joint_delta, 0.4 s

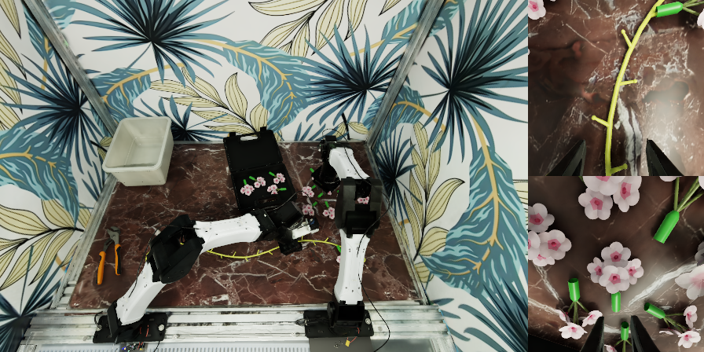R joints -2 129 108 -65 2 46, 452 -325 45, 5 -3 -100, -74 -67 -1, 25. L joints -61 133 102 -27 9 14, 251 -204 24, 10 -52 -85, -98 -21 2, 55. Camera -99 -74 880, 60 -2 -80, -2 -100 1

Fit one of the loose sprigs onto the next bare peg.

R498531485536496490499 L497520512521477472501
